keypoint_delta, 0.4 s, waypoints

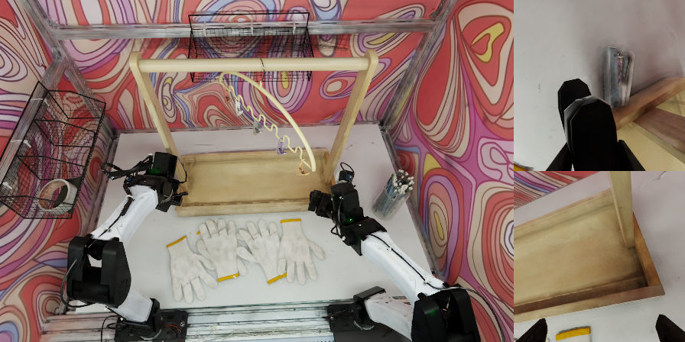R 211 850 463, -12 64 76, 95 30 -10, 93. L -305 868 484, -24 88 40, 34 -31 89, 36. Camera 987, -1 83 55, 100 1 0

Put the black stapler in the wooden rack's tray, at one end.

R500500500 L555477489500506482519484548
